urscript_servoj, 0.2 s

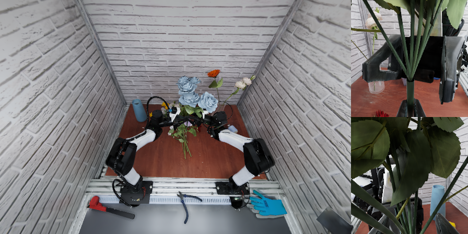R joints 24 93 56 59 -55 19, 338 -7 340, 17 96 21, 99 -17 -3, 48. L joints -24 93 56 41 55 -4, 333 -5 294, 17 -98 4, -99 -17 2, 6. Camera -131 64 894, 63 0 -78, 1 -100 1
servoj([0.4207, 1.6261, 0.9749, 1.0338, -0.9567, 0.3342]) # right
rq_move(120) # right
servoj([-0.4275, 1.6171, 0.9721, 0.7135, 0.9672, -0.0703]) # left
rq_move(237) # left

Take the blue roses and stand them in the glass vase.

servoj([0.4211, 1.6253, 0.9750, 1.0358, -0.9524, 0.3206]) # right
rq_move(242) # right
rq_move(255) # left
